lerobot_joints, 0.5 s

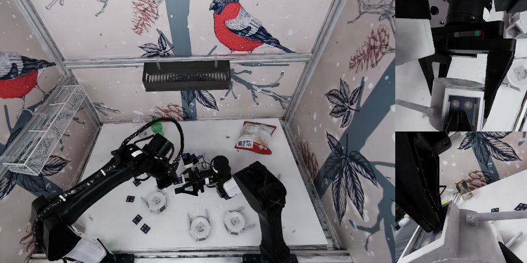R joints 31 117 45 73 -74 30, 261 34 150, -25 97 1, 84 23 -49, 78. L joints -39 91 84 -61 14 27, 256 46 199, 13 -41 -90, -93 -36 3, 4. Camera -97 -62 895, 65 2 -76, 0 -100 -3
{"right_j1.pos": 30.9, "right_j2.pos": 117.4, "right_j3.pos": 45.4, "right_j4.pos": 73.4, "right_j5.pos": -74.0, "right_j6.pos": 30.0, "right_grip.pos": 81, "left_j1.pos": -38.7, "left_j2.pos": 90.6, "left_j3.pos": 83.7, "left_j4.pos": -60.7, "left_j5.pos": 13.9, "left_j6.pos": 26.6, "left_grip.pos": 5}

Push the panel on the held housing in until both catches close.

{"right_j1.pos": 31.2, "right_j2.pos": 116.6, "right_j3.pos": 45.1, "right_j4.pos": 67.9, "right_j5.pos": -74.1, "right_j6.pos": 32.3, "right_grip.pos": 69, "left_j1.pos": -38.6, "left_j2.pos": 91.9, "left_j3.pos": 90.0, "left_j4.pos": -66.5, "left_j5.pos": 14.5, "left_j6.pos": 27.2, "left_grip.pos": 5}
